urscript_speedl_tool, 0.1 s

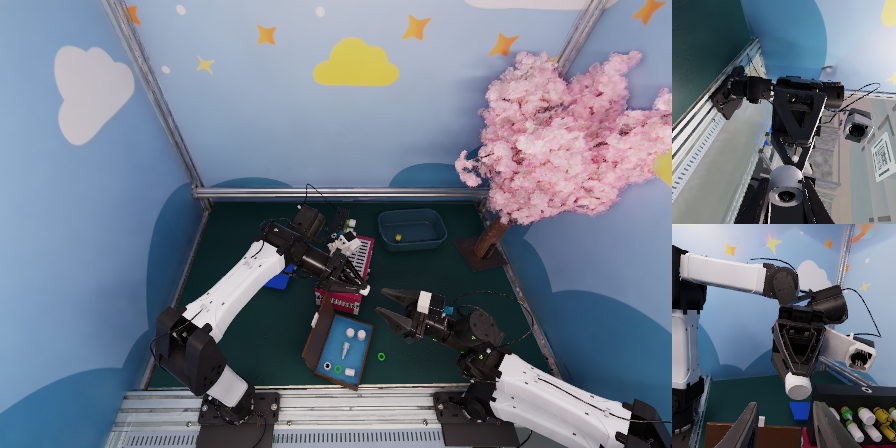R 109 591 285, -91 -24 35, 38 -11 92, 40. L 60 589 317, 88 28 -39, 26 -96 -9, 23. Camera 903, 1 76 65, 100 -1 0

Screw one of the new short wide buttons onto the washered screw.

speedl(in_tool([0.000, 0.000, 0.000, 0.00, 0.00, 0.00]), a=5) # right
rq_move(146) # right
speedl(in_tool([-0.002, 0.006, 0.002, -0.01, -0.04, 0.00]), a=5) # left
rq_move(255) # left
